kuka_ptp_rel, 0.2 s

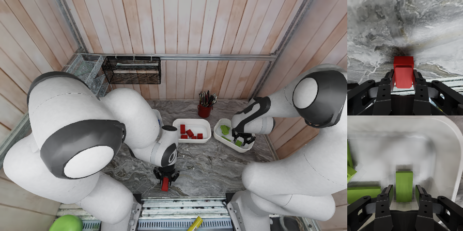R joints -26 4 16 -159 -4 155 -14, 341 -358 43, -14 1 -99, -60 -80 7, 39. L joints -27 -1 -26 -168 -31 144 -59, 109 94 39, -43 7 -90, -17 -99 0, 29. Camera -125 58 879, 63 -1 -77, -1 -100 0

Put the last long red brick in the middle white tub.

R: PTP_REL {A1 0.60, A2 -10.23, A3 0.83, A4 0.03, A5 6.23, A6 -9.91, A7 -4.44}
R: GRIP(43.2)
L: PTP_REL {A1 0.83, A2 -7.91, A3 0.92, A4 3.07, A5 5.10, A6 -10.56, A7 -0.39}
L: GRIP(0.3)
